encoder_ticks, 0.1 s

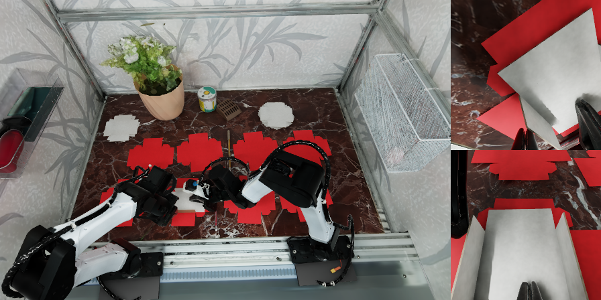R joints 54 117 45 37 -23 -15, 212 108 16, 12 84 -54, 99 -14 0, 1. L joints -32 66 30 -39 10 -87, 158 168 43, 11 -28 -95, 79 -56 25, 0. Camera -154 3 903, 54 -3 -84, -8 -100 -2
2660,3382,2565,2464,1787,1875,1,1689,2796,2386,1610,2163,1059,0

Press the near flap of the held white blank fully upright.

2659,3367,2564,2469,1784,1874,1,1700,2768,2417,1548,2167,1067,0
